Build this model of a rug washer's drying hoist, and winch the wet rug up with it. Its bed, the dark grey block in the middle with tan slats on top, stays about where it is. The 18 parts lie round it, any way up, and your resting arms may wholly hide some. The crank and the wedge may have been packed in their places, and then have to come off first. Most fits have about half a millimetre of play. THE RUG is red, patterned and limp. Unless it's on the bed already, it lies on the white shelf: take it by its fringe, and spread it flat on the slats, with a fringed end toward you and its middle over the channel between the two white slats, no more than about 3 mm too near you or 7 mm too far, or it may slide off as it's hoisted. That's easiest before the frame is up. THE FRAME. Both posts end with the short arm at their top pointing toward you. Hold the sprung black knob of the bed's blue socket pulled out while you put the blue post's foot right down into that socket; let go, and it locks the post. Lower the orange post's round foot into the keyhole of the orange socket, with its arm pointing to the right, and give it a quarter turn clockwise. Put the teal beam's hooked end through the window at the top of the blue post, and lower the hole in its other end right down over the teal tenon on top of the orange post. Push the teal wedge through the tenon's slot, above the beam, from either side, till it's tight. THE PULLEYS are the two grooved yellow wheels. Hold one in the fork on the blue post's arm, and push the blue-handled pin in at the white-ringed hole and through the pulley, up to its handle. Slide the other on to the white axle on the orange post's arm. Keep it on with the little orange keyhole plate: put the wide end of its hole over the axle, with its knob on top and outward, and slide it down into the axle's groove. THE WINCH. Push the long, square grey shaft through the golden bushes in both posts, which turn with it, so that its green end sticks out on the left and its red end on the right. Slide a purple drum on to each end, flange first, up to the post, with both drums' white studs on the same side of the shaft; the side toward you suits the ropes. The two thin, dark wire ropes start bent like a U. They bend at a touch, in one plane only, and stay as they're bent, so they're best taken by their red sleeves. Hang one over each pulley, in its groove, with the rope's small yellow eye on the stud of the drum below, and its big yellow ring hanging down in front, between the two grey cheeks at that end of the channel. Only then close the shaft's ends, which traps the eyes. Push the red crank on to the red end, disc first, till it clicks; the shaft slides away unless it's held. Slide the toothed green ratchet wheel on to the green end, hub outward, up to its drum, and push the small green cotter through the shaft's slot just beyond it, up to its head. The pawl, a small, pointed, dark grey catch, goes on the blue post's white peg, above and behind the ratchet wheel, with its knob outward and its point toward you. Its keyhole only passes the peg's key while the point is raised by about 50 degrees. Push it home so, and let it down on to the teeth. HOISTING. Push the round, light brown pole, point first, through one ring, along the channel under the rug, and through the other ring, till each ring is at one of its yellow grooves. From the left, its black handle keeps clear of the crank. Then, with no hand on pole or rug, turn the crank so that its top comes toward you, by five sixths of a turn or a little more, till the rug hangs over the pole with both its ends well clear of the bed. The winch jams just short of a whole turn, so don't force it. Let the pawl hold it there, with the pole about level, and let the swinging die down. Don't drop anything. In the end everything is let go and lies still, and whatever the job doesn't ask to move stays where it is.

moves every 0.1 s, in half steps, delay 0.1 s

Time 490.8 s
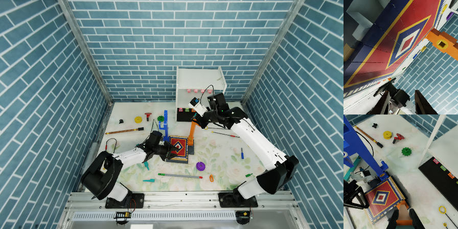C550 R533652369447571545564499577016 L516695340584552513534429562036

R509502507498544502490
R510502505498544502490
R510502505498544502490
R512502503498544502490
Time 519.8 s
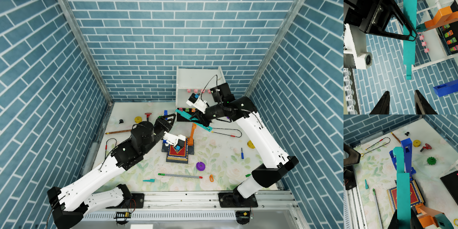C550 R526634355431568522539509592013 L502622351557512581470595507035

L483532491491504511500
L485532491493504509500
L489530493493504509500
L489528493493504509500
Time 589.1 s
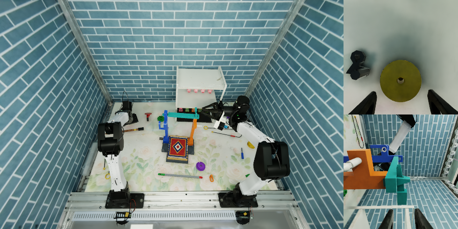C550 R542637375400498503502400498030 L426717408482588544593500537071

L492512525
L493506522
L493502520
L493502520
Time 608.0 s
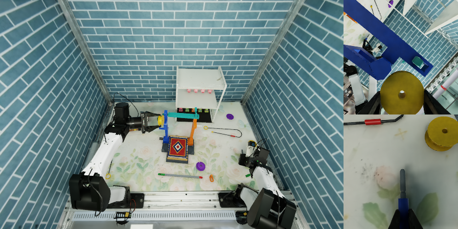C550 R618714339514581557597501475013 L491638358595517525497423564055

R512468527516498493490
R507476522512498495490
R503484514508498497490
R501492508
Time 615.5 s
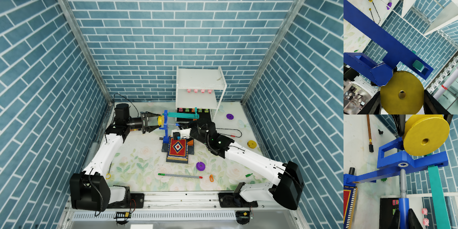C550 R513652362436536568504413550013 L491640359595517527496422562055

L500512500
L500500500500500500490
hold
hold
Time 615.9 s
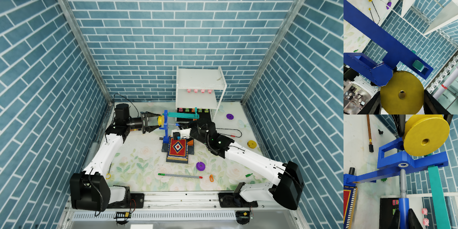C550 R513652362436536568504413550013 L491640359595516527496421562055

hold
L498500498496500500490
L494500498494498500490
L490500497494498500490
L486500499
L488502501496498506490
L492506501497496510490
L498506502499494516490
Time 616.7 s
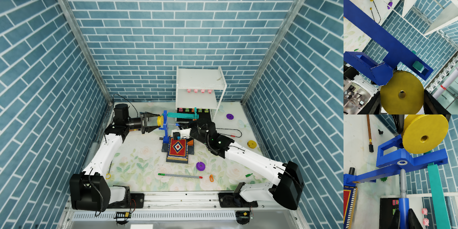C550 R513652362436536568504413550013 L490640359595517527496423563055

L502506504501492520490
L506504504503492522490
L506498506506492524490
L504494506507496518490
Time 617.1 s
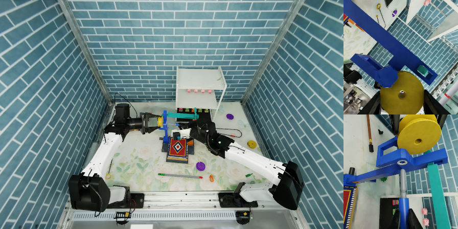C550 R513652362436536568504413550013 L490642359592526530500424565055

L502488504507498512490
L502492506506500506490
L502492506506500504490
L503496508508502503490
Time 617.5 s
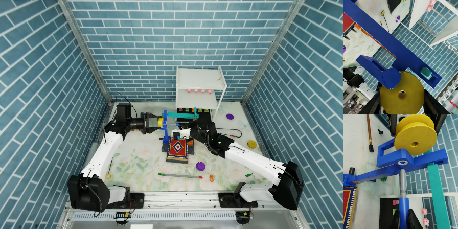C550 R513652362436536568504413550013 L491643359590531532503424565055

L503500508508502501490
L503502508508502501490
L503506510508502501490
L505508512508502501490
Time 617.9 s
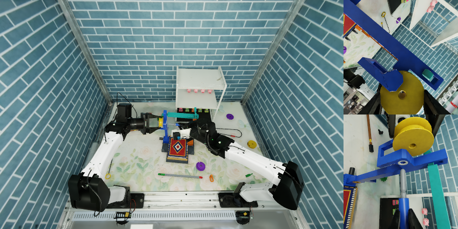C550 R513652362436536568504413550013 L491644360589532532504425566055

L505508512508502501490
L505508512508502499490
L505510512510502499490
L505510512508502499490
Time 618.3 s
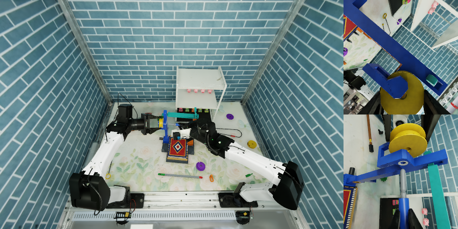C550 R513652362436536568504413550013 L491646360589532532504425566055

L505508512508502499490
L505506512508502499490
L505506510508502499490
L505502510508502499490
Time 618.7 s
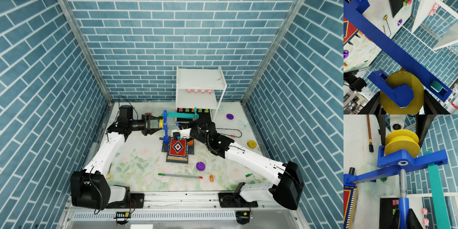C550 R513652362436536568504413550013 L491649361589532532504424565055

L505498508508502499490
L505494508508502499490
L504492506508502499490
L504492506506502500490
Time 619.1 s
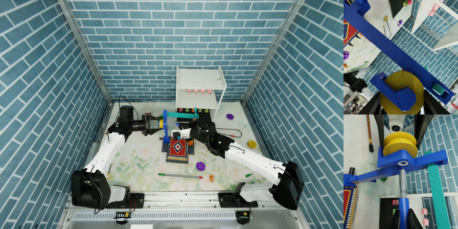C550 R513652362436536568504413550013 L491650361589532532504424565055

L504492506506502500490
L502492506506502500490
L502492504506502500490
L502492502506502500490
L502492502
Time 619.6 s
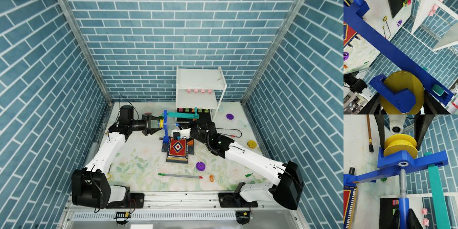C550 R513652362436536568504413550013 L492650362589532532504424564055

L500492500
L500492500
L500494500
L500494500
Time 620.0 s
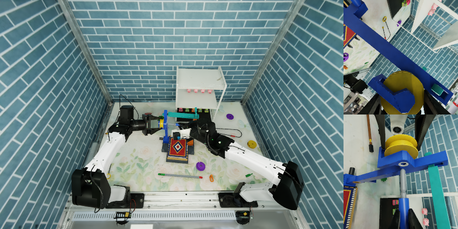C550 R513652362436536568504413550013 L492650362589532532504423563055

L500494500
L500494500
L500494500
L500494500
hold
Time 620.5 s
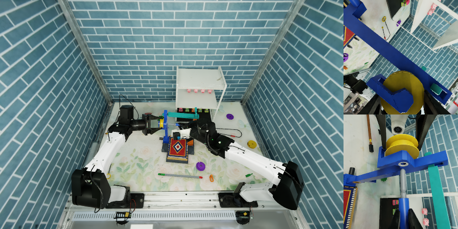C550 R513652362436536568504413550013 L492650362589531533504422563055

hold
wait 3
R494500500
R488500501
R484500501
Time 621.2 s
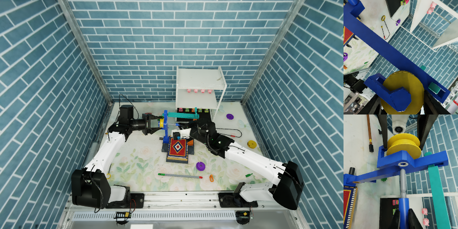C550 R513652363436536568504413550013 L492649362589531532504422562055

R482500499
R482498501
R482496501
R480496501
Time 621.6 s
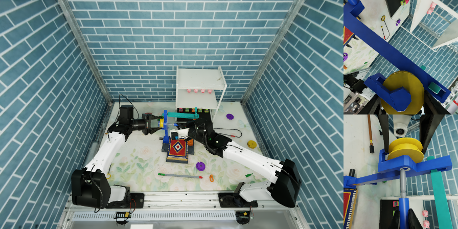C550 R511653363436536568503413550013 L492649362589531532504422562055

R478498499
R478500499
R480500499
R480500499
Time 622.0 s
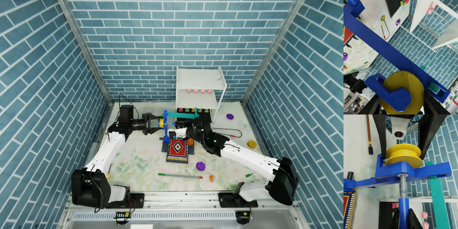C550 R508652363436536568504413549013 L492649362589531532504422562055

R478502499
R476502500
R476502500
R482502497
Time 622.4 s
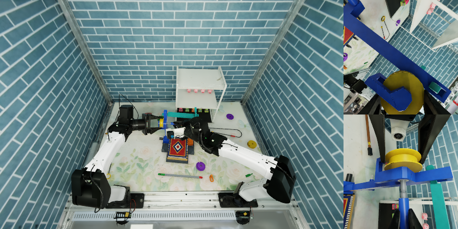C550 R506652364436536568504413549013 L491649362589531533504422562055

R486502497
R490502497
R490502497
R490502497
R490502497
R492502497
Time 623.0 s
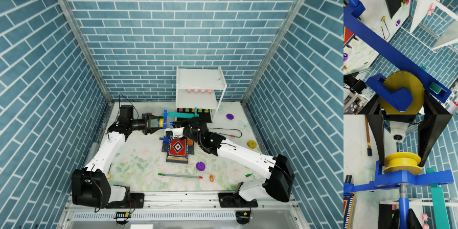C550 R505652364437536568504413549013 L491649363589531533504422563055

R494502496
R496502496
R498502498
hold
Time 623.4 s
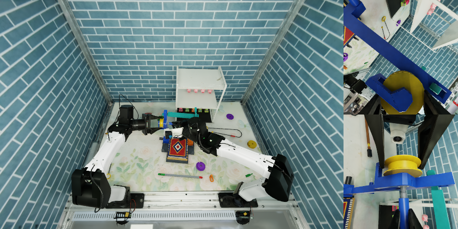C550 R504652364436536568504413549013 L491649362589531532504422563055

hold
L502500498500500500516
L502500498500500500516
L500500500500500500515
hold
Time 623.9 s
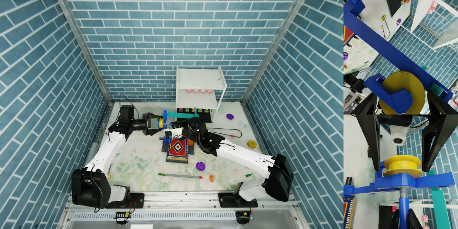C550 R504652364436536568504413549013 L492649362590531532505422563070

L496500502
L496500502
L484496497
L476494494
L473490490
L479488491
L485488489
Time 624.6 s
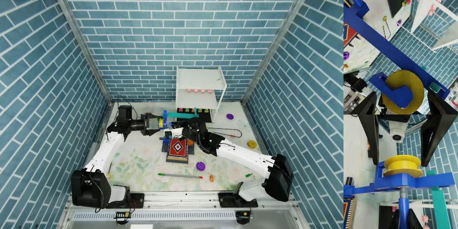C550 R504652363436536568504413549013 L489649362589531532504423564070

L485490489
L481490489
L479488489
L481486487
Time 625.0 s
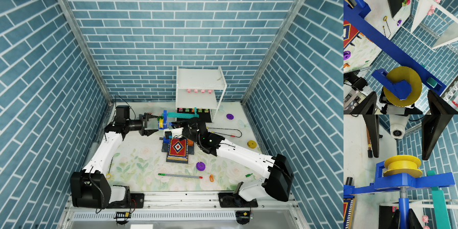C550 R504652363436536568504413549013 L487648361589531532504423564070

L487490489
L491492491
L495494492
L496494494
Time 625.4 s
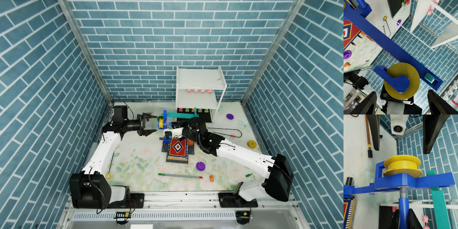C550 R504652363436536568504413549013 L486648360590531532504423564070

L496494496
L496494496
L498494498
L500496498
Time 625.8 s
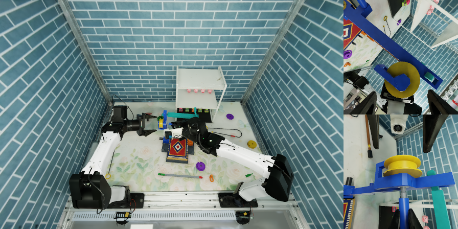C550 R504652363436535568504413549013 L485647360590531532505423563070

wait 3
R494500498
R488500501
R488500503
R482500503
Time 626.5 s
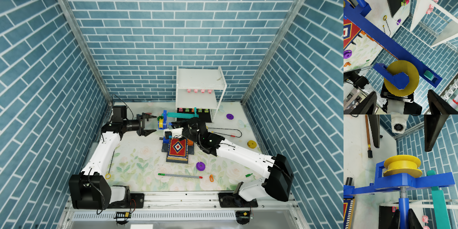C550 R504652364436535568504413549013 L485647359590531532505422563070

R478500503
R476500502
R476500502
R476500502
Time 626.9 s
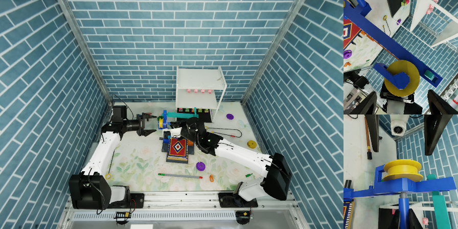C550 R502652364435535568505413549013 L485647359590531532505422563070

R478500503
R480500501
R486500501
R486500499
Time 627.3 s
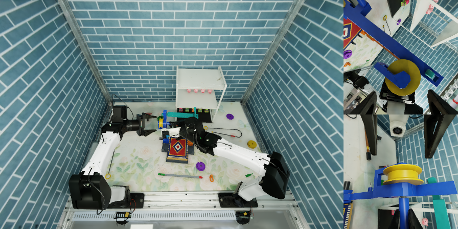C550 R501652364436535568505413549013 L485647359590531532505422563070

R486500499
R486500499
R490500499
R490500499
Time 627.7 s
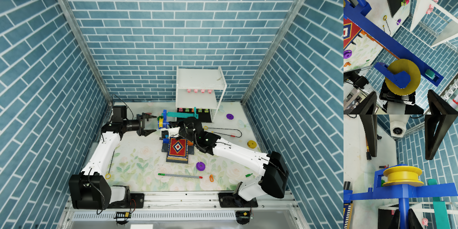C550 R500652364436535568504413549013 L485647359590531532505422563070

R490500499
R490500499
R494500496
R496500496
R496500496500498502516
R496500496500498502516
R496500496500498502513
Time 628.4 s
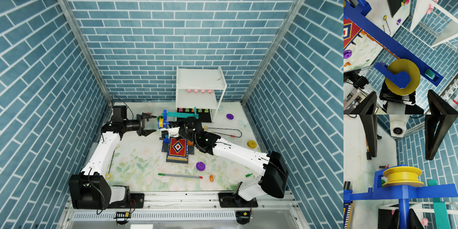C550 R500652364436536568504413549021 L485647359590531532505422563070

hold
R506496504
R506498504
R523490486
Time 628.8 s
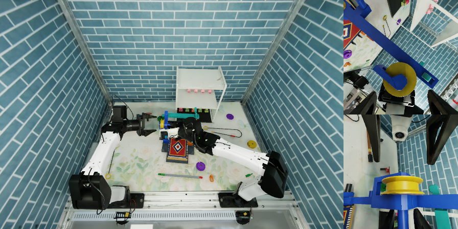C550 R499652363435535567504413549027 L485647359590531532505422563070

R542484467500504498500
R565488454492502499500
R580490444486500499500
R581502448482500497500
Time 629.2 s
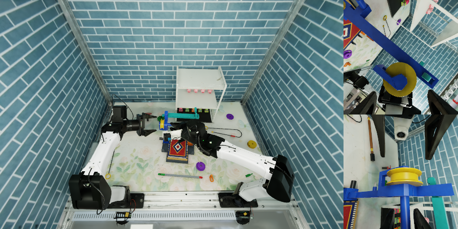C550 R503651359434535566505414550027 L485647359590531532505422563070

R583526450476500494500
R585542454471500490500
R589550452467500490500
R566542464475500492500
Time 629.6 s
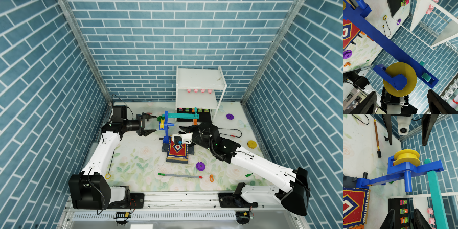C550 R515650352434540563505418557027 L485647359590531532505422563070

R566542468476504496500
R572548471476508500500
R582550474476512500500
R587546480478516505540
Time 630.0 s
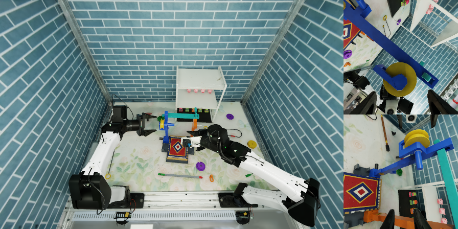C550 R526655348436546561508424565027 L485647359590531532505422563070

R585544484481520509540
R579546489481520509524
R578548493481524511505
R578546499483526513500
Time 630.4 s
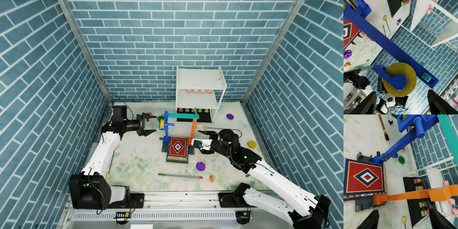C550 R539661347440547565520430569069 L485647359590531532505422563070

R574546499485526513500
R574542501487528515500
R574538503487528517500
R571534505489526517500
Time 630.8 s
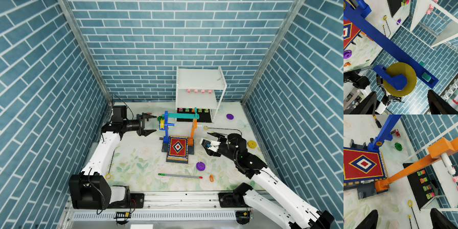C550 R552668348448548571535436569071 L485647359590531532505422563070

R571534505491526519500
R568536503491526519500
R564534502491524519500
R564532504491524519500
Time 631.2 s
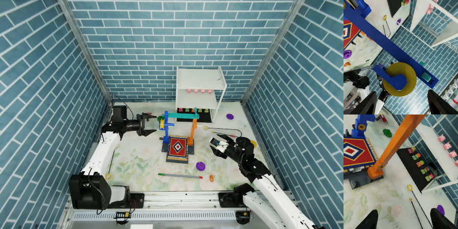C550 R565674349457547577552443564071 L485647359590531532505422563070

R567532506491524521500
R560534504491522519500
R562536502493522518500
R562532502493522518500
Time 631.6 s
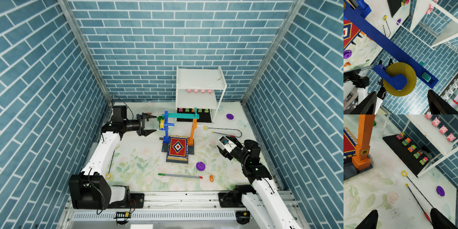C550 R578679351467547582567451556071 L485647359590531532505422563070

R560530504495522518500
R560530504493522518500
R561536506493522518500
R558536504493522518500
